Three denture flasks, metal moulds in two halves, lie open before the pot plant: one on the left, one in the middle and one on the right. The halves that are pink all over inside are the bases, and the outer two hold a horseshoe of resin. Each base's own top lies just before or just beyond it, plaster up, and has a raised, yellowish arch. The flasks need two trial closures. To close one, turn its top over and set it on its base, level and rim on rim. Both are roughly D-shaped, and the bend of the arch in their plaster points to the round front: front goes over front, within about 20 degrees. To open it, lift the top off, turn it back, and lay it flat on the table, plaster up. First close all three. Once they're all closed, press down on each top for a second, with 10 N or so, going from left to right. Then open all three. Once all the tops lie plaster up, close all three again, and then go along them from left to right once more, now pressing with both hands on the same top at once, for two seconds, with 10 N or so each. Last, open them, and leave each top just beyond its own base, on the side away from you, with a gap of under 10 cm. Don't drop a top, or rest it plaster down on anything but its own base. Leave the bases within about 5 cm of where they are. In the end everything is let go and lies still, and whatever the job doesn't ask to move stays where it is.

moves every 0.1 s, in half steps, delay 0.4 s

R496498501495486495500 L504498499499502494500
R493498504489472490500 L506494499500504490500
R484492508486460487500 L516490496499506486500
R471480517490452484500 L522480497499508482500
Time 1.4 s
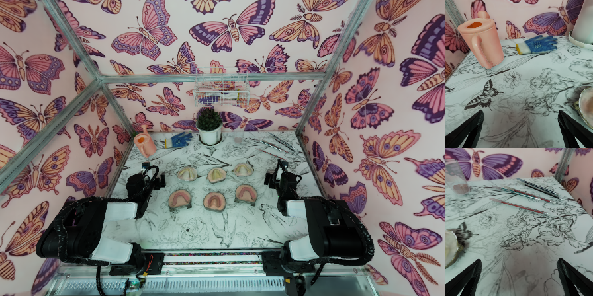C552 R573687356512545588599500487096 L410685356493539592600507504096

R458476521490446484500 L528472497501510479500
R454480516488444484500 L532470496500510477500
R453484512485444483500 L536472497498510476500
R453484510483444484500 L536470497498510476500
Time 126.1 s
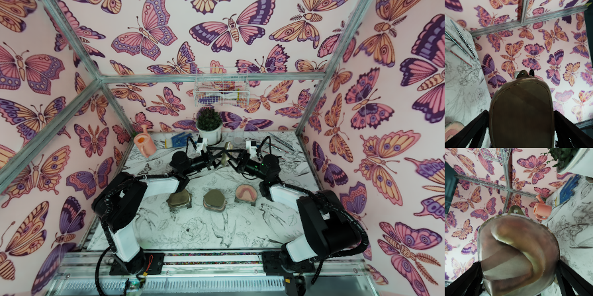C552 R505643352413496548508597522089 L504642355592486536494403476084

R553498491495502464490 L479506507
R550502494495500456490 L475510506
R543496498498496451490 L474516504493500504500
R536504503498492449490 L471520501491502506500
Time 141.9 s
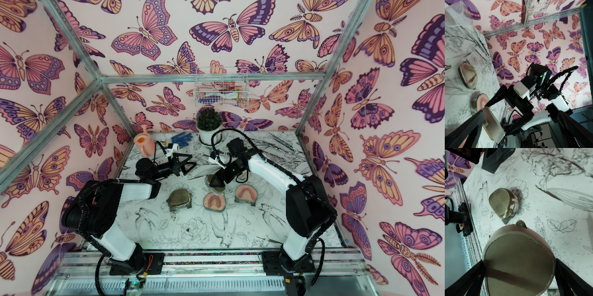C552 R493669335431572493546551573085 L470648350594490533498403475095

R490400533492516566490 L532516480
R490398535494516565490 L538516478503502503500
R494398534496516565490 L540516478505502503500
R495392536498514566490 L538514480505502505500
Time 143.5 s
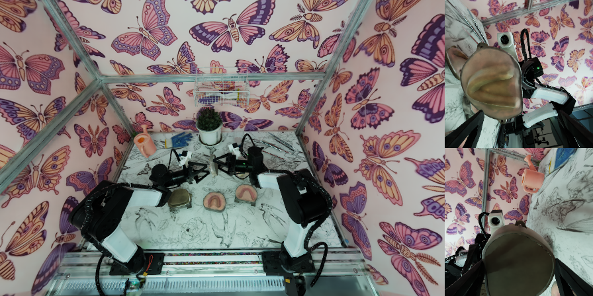C552 R492661353402510518513598517085 L485654341595493529500403475095

R506444499526504514490 L510502506
R505446497526504512490 L510502506
R505448495525502510490 L509502504
R505454495525502508490 L509502504
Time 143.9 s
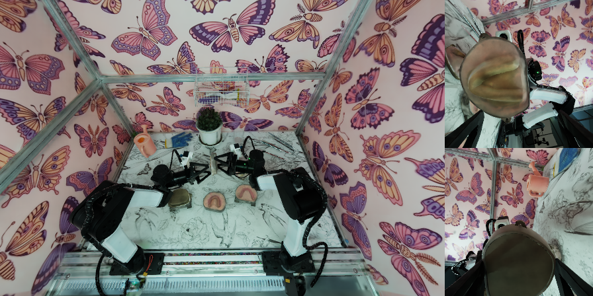C552 R493659354402503522506599513085 L487654341595493529500403475095

R503456495522502507490 L507504504
R503460497520502507490 L505506503
R503464497516502506490 L502510501
R503470497514500505490 L502506500
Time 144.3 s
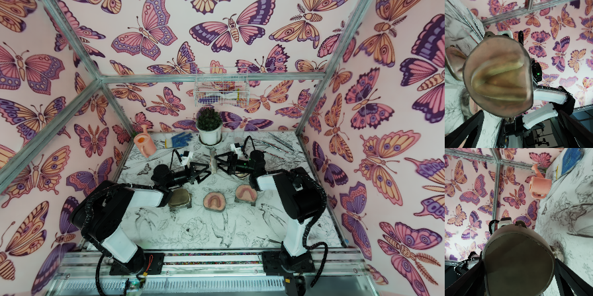C552 R493657354403500523504599515085 L487653341595492529500403474095

R501480498509500502490
R502490500
hold
R500504502
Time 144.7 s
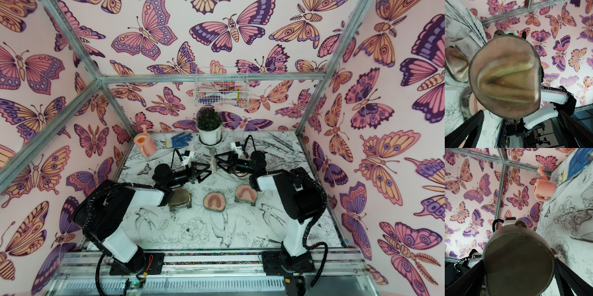C552 R493655354403497523502598521085 L488654341595493529501403474095

R499504502
R498506500
R500506502
R500504502
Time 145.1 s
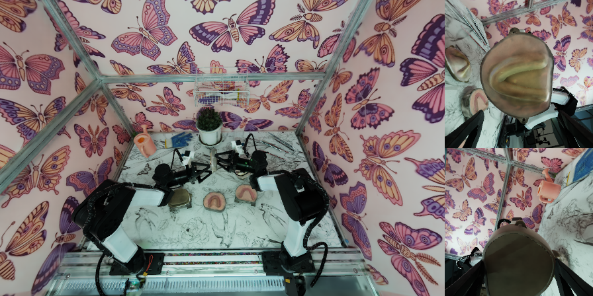C552 R493652354403495523501597525085 L488654341596493529501403474095

R500504502
R498504500
hold
hold
hold
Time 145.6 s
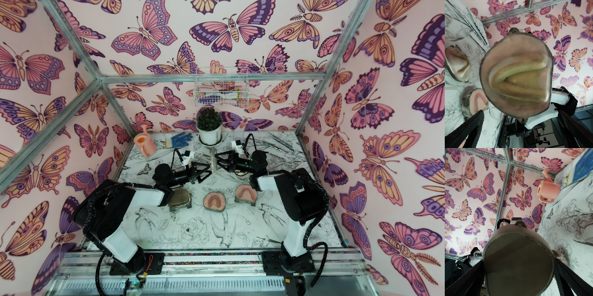C552 R493652354403495523501597525085 L488654341596493529501403474095

hold
L509502502
L517502504496500501500
L523500509
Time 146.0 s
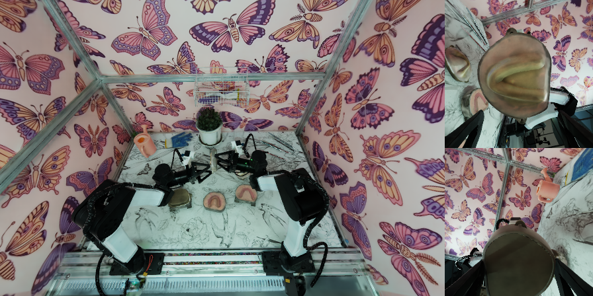C552 R493653354403496523501597524085 L488654341596493529501403474095

L520500516
L509502529
L499504537
L495504530
L492500527
L489500523
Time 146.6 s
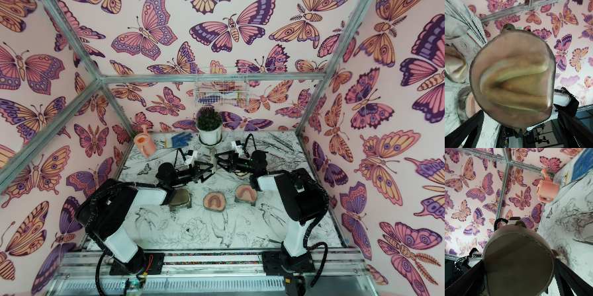C552 R493653354403496523501597524085 L492654342596493528501403475095

L490500525
L491502521
L492502518
L492502517
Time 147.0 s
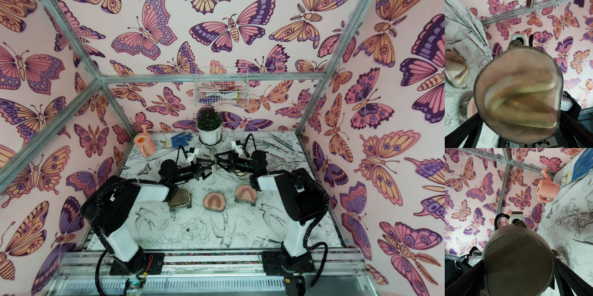C552 R493653354403496523501597524085 L493654346596494529501403475095

L492500518
L493500514
L494502508
L493504504
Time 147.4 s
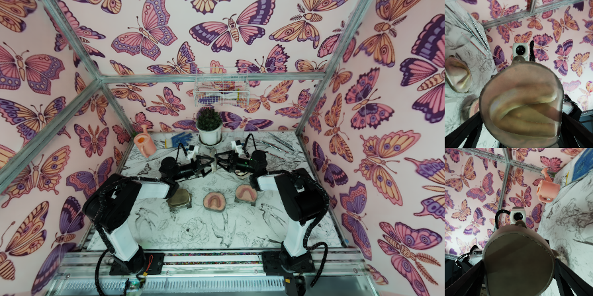C552 R493652354403496523501597524085 L492654350595494530501403475095

L492504502
L492504502
L492502502
L494502501
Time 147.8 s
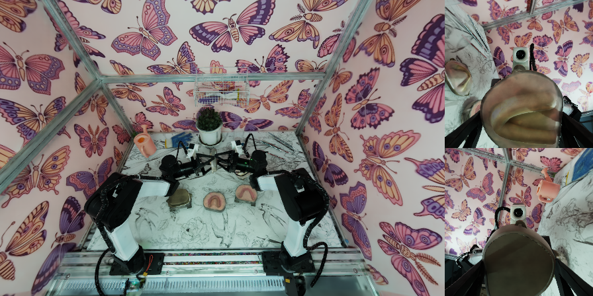C552 R493652354403496523501597524085 L492653351595494530501403475095

hold
hold
hold
hold
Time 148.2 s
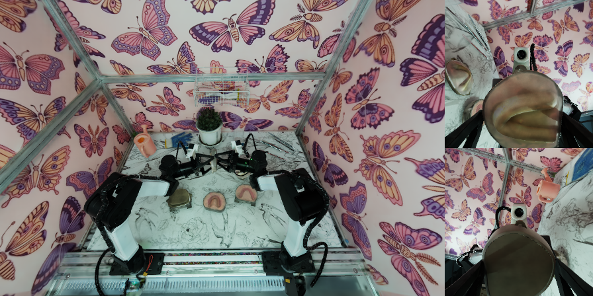C552 R493652354403496523501597524085 L491653352595494529501403475095

hold
L500500502502498500465
L500500502502498500465
L500500502500498500473
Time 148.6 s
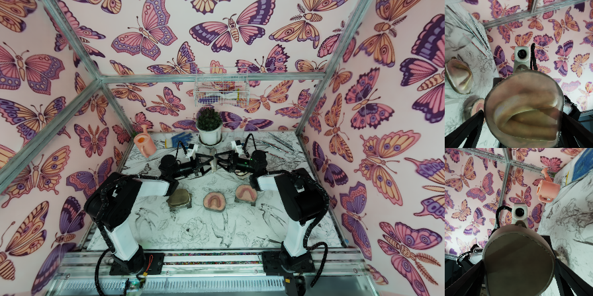C552 R493652354403496523501597524085 L491654352596494529501403476095

L500500502500498500473
L500500500500500500473
hold
hold
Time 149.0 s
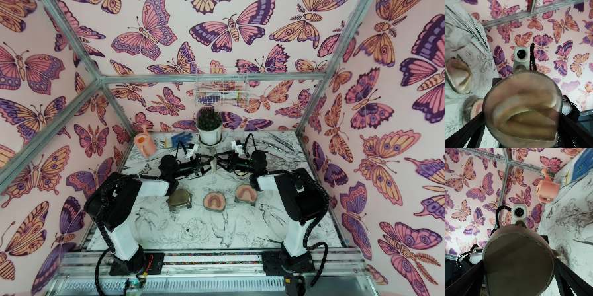C552 R493652354403496523501597524085 L491653352596494529501403476088

R502500501500500500514
R504500501500502500511
R507500502500502500510 L485502500501500504490
R511504501 L469498500501500506490
R515504502 L459500500501498522490
R519504501 L451502502499498535490
R525502502 L456506507499496546490
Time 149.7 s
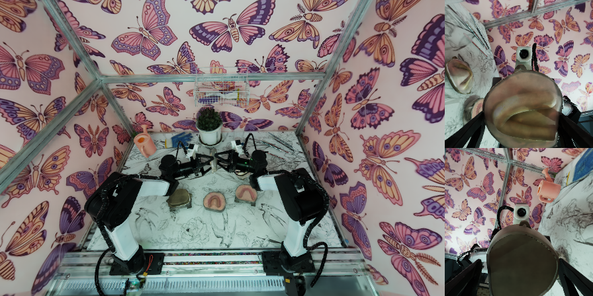C552 R493652354403495523501597525095 L491654352596494529501403477088

R525512500493500498500 L470496505506500548490
R524520496489498497500 L494486501515506550490
R525522494486498495500 L504486499517508549490
R528522489484498496500 L510492500515508552490
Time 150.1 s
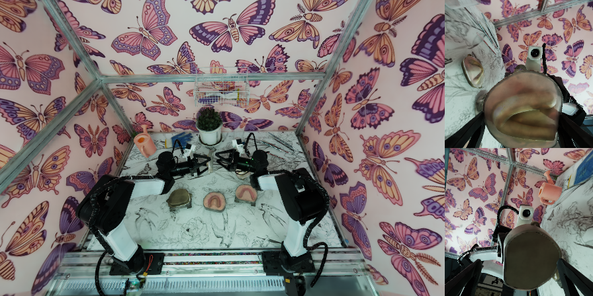C552 R495650355403493524500596528096 L486658353595507530513402482088

R531522484483498496500 L516498496513508552490
R533520475483498496500 L518502498513508550490
R531522469480498495500 L519512503513508550490
R531522466480498495500 L518526508509506551490
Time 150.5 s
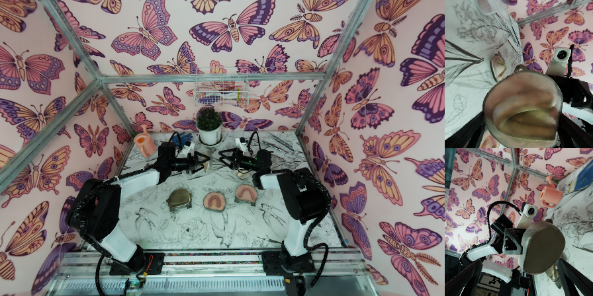C552 R498649356403492524500595531096 L483662356590532530537408485088

R529520466478498495500 L518532508507504552490
R528522464478498495500 L517528508506504550490
R526522465476498496500 L515522511508504549490
R524522463476498496500 L516518513510504549490
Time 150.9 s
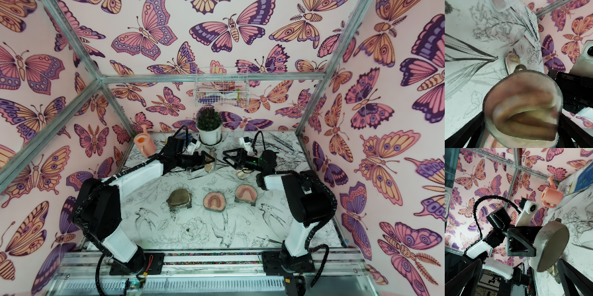C552 R502646354403491524499594533096 L486665357579554528560422482088

R524522463476498496500 L514520513510504549490
R522524466476498494500 L511524510508504549490
R521528468474498494500 L509526510508502549490
R515532471474498494500 L504530509508502549490
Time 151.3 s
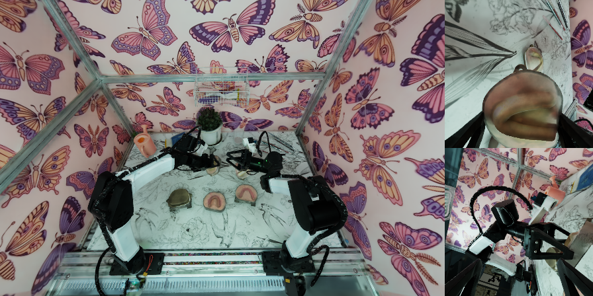C552 R507643349403490523499594534096 L489675358559576525580443482088

R514538472472500495500 L502530508506502550490
R513540476470500495500 L498530507506502550490
R513538478470500495500 L496530507506500550490
R512538483470500495500 L490530502507500544490
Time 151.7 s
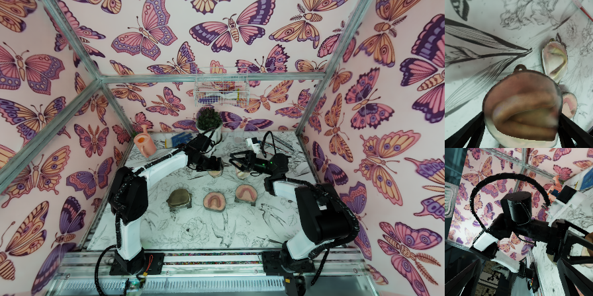C552 R509639345403490523499593536096 L491682359541588524591463481088

R509542485470500495500 L488524501507500535490
R507546488470500495500 L486518501506500525490
R508548490470500495500 L489504505507498519490
R508548490470500495500 L496496509509500510490
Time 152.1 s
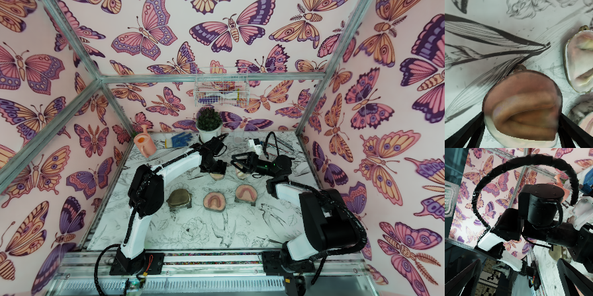C552 R511637342403490523499593536096 L493691360519595523597486479088

R506546490472500495500 L502492508508500506490
R506544490472500495500 L504492507507500504490
R506544490472500497500 L506496507507500502490
R506544490472500497500 L506500507509500502490
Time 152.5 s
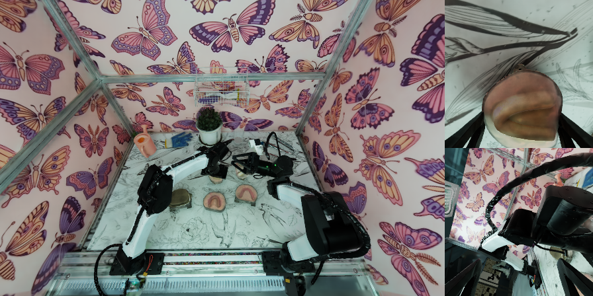C552 R511637341403490523499593536096 L491698359507597522598498479088

R506546490472500497500 L506502507508500500490
R506544492474500496500 L503500503507500502490
R504542493474500496500
R504540493476500496500 L499500496
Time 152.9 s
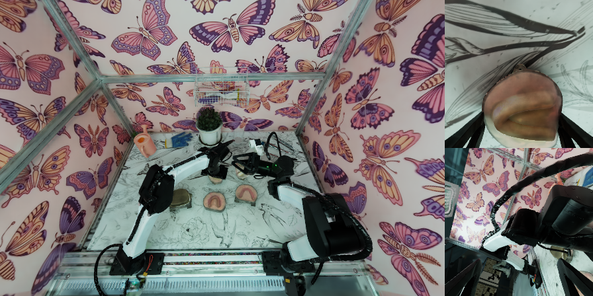C552 R512637341403491523499594535096 L491699359505597523598500479088

R504542493476500496500 L499500494
R503538495476500496500 L499500494
R502528500481500497500 L499498494
R500518500487500499500 L499498494
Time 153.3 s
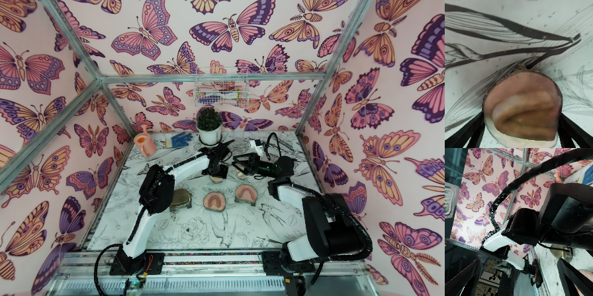C552 R512637340403491523499594534096 L491699360506597525598499479088

R500508500494500500500 L497498495
R500504500 L497498495
L497498495
L497498495
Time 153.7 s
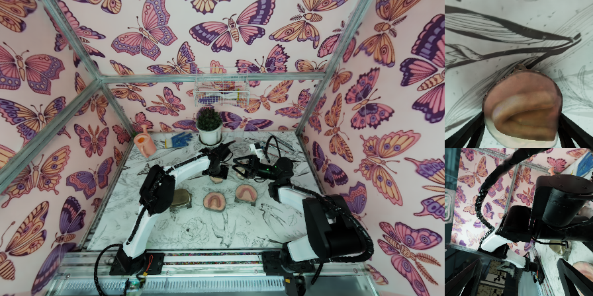C552 R512641340403494523501597526096 L491700360505596527598501478088

L496498493
L497498495
L497498495
L497496497
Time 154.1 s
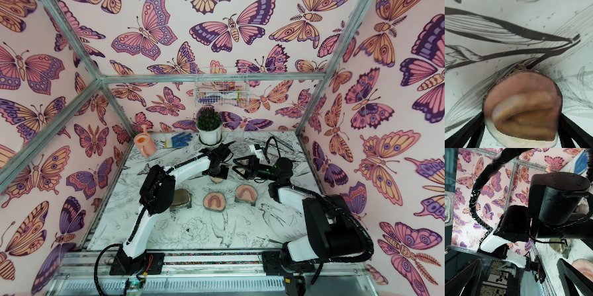C552 R512642339403495523501597523096 L492700360505596527598501478088

L497496497
L497496497
L497498497
L499498496
L499498496
L500498498
L500498498
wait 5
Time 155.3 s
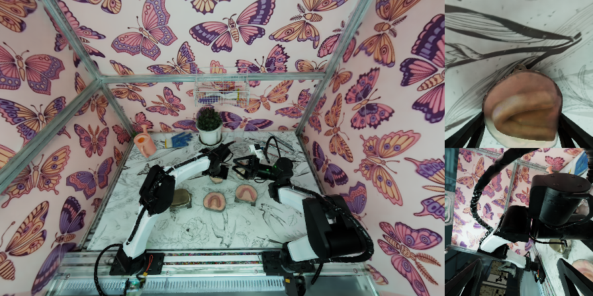C552 R512642339403495523501597524096 L491700360504596527598502479088

L500498502500500500514
L500496502500500500509
L500492502500500500508
L506486509
L509466512505500497500
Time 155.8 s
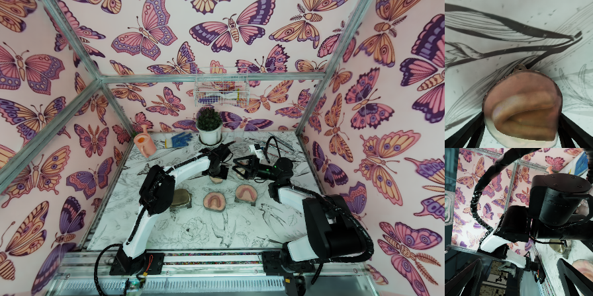C552 R512642339403495523501597524096 L491700360504596526598502479088

L510448516507500494500
L500428510505510497500
L489416505503522497500
L470418487502536500500
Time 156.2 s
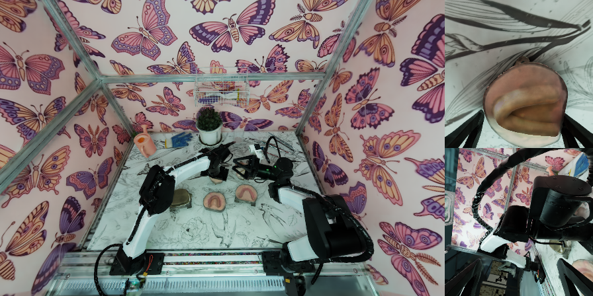C552 R512642339403495523501597524096 L490700358503597523598503478095

L451428477500544502500
L458458480500536502500
L454478472497540505500
L450492467495544505500
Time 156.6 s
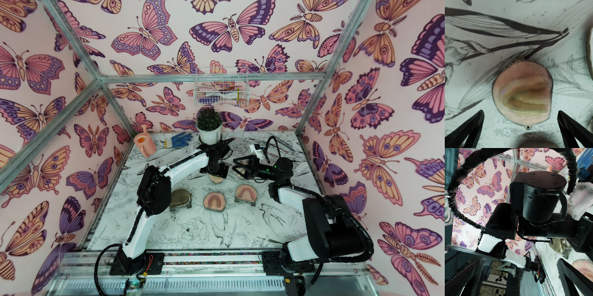C552 R512642339403495523501597524096 L490691357505597523596502473095

L455500470497538505500
L451490471500540502500
L449486469502544501500
L459490475502538500500
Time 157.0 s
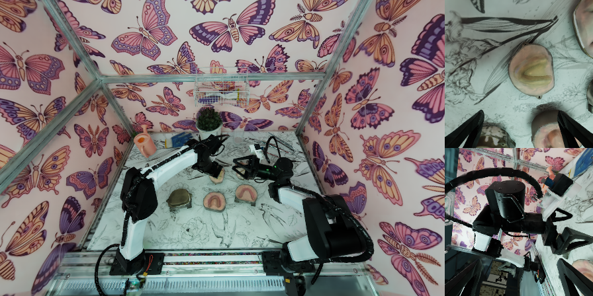C552 R512642339403495523501597524096 L482681353507597521590502457095

L455492476502540500500
L450498471500544500500
L456506472499540502500
L451504471500542502500
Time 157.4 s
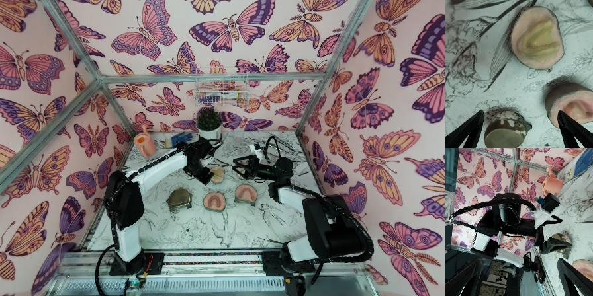C552 R512642339403495523501597524096 L471679344508599515580503440095

L450506467500544500500
L455510470498540500500
L453512470500542500500
L456516472498544500500
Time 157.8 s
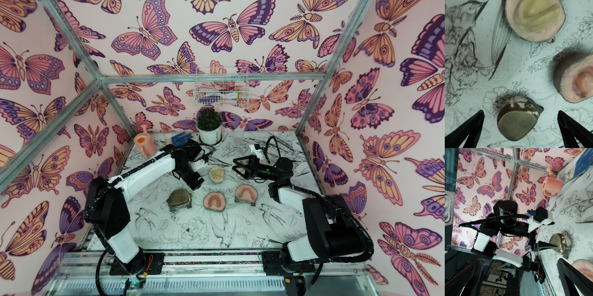C552 R512642339403495523501597524096 L463678339509599512570503429095

L460520471498540500500
L466522480500538500500
L475524484500536500500
L478526487500532498500
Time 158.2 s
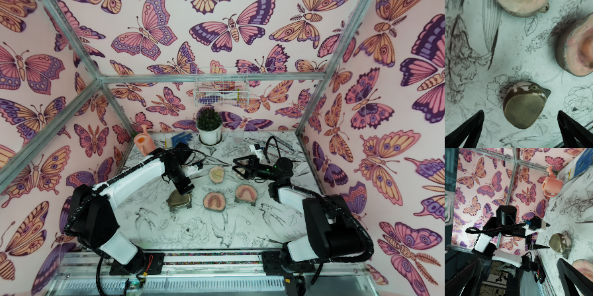C552 R512642339403495523501597524096 L455678332510599509557502418095

L484524494500528498500
L489520499501522498500
L497516503503518497500
L499518504503516497500
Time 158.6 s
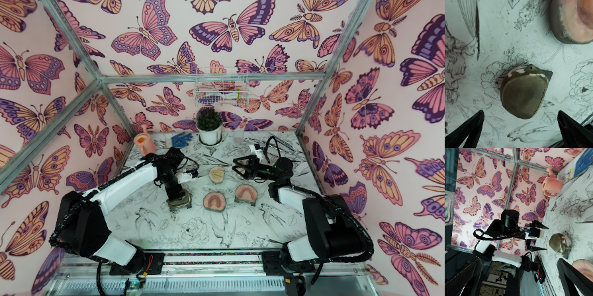C552 R512642339403495523501597524096 L448681327509599505543501410095

L500520506501514498500
L500522506501514498500
L500526506501514498500
L500524506501512498500
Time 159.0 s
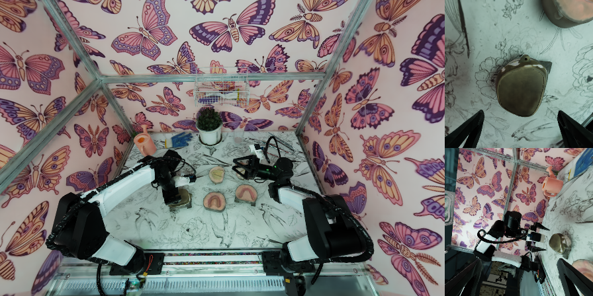C552 R512642339403495523501597524096 L445683325508600503534500406095

L502520508501510496500
L505514511501506496500
L505512511
L506512509
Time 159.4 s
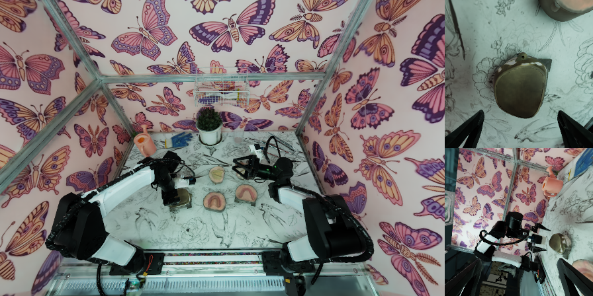C552 R512642339403495523501597524096 L444684324508600502529500404095

L504512509
L504512507
L503512503
L502512500
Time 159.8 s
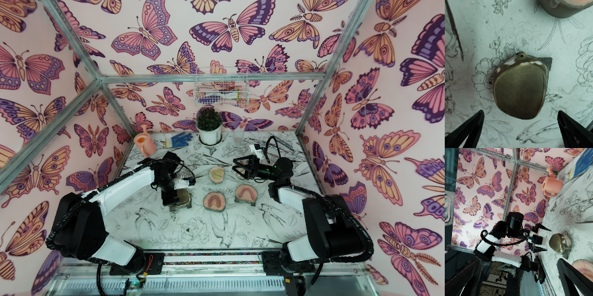C552 R512642339403495523501597524096 L444685324509600503526500404095

L500508498
L500504498
hold
hold
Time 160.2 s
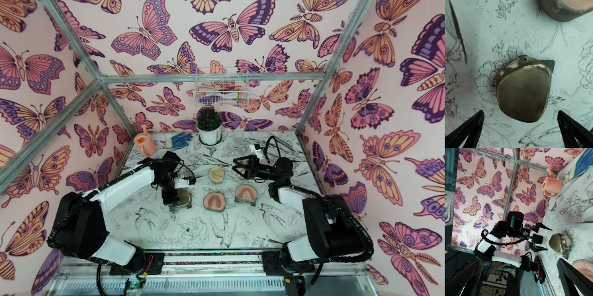C552 R512642339403495523501597524096 L445686326510599504526501403095

L501508498
L503516497
L503522497
L504522499
L504518501
L505516503
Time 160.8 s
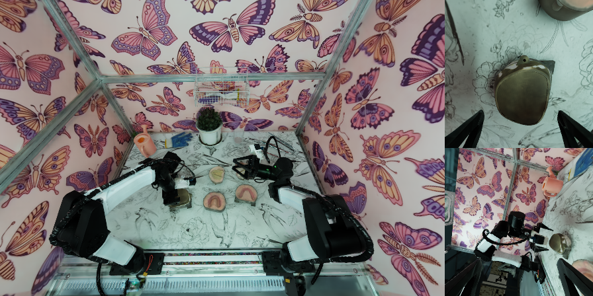C552 R512642339403495523501597524096 L445687325510599503525500403095

L505516503
L505518503
L503512503
L503506503
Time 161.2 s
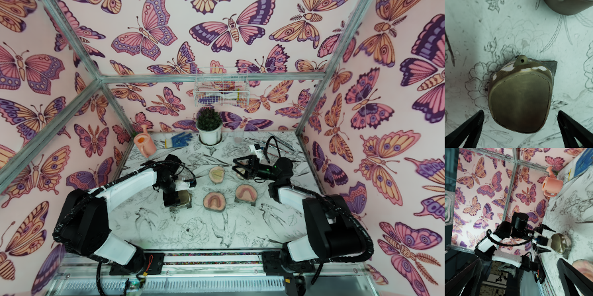C552 R512642339403495523501597524096 L445691325510599502525499403095

L505500503
L504498501
L504498501
hold
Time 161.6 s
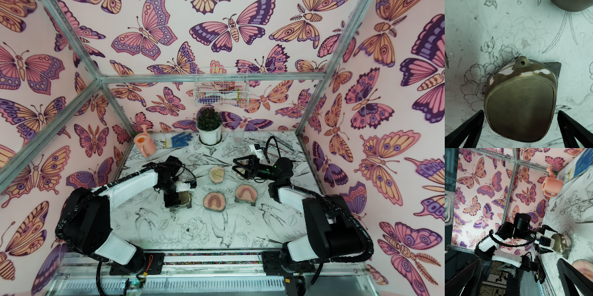C552 R512642339403495523501597524096 L445693325510599502525499403095

L502498501500498500465
L502500501500498500465
L502500500500498500478
L502500500500500500478
